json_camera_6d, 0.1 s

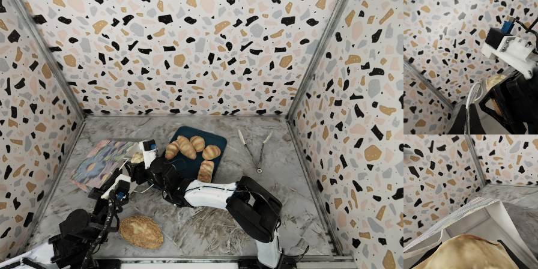R -243 96 789, -78 -36 50, 60 -25 76, 66. L -264 119 683, 10 -82 57, 78 42 46, 4. Camera 879, 1 -65 -76
{"right": {"position": [-0.243, 0.096, 0.789], "rotation": [0.150, -0.900, -0.409, 0.601, -0.246, 0.760], "gripper": 0.066}, "left": {"position": [-0.264, 0.119, 0.683], "rotation": [0.614, -0.395, -0.683, 0.782, 0.417, 0.462], "gripper": 0.004}}

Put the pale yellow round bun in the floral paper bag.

{"right": {"position": [-0.275, 0.106, 0.818], "rotation": [0.141, -0.905, -0.401, 0.588, -0.249, 0.769], "gripper": 0.063}, "left": {"position": [-0.264, 0.119, 0.683], "rotation": [0.614, -0.395, -0.683, 0.783, 0.416, 0.462], "gripper": 0.000}}
